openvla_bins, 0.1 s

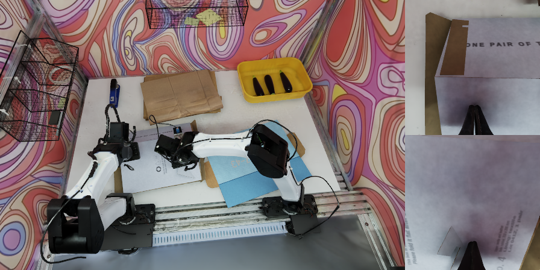R -78 96 938, -12 19 97, 96 -23 16, 0. L -295 73 935, -11 9 99, 98 -17 13, 0. Camera 918, 0 -50 -87

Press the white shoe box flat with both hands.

128 129 130 128 129 127 0 128 130 129 126 128 128 0
